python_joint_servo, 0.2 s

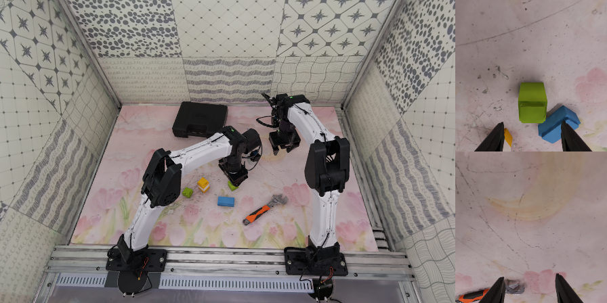R joints 13 121 110 -81 1 0, 391 -216 107, -4 -2 -100, 22 -98 1, 52. L joints -50 129 115 -76 -1 7, 284 -24 69, -2 1 -100, -83 -56 1, 57. Camera -160 -33 898, 57 3 -82, 2 -100 -2
right.servo_j([0.226, 2.110, 1.922, -1.412, 0.015, -0.004])
right.gripper.move(0.052)
left.servo_j([-0.867, 2.260, 2.000, -1.329, -0.023, 0.118])
left.gripper.move(0.057)

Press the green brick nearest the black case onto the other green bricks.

left.servo_j([-0.867, 2.260, 1.998, -1.328, -0.022, 0.118])
left.gripper.move(0.058)
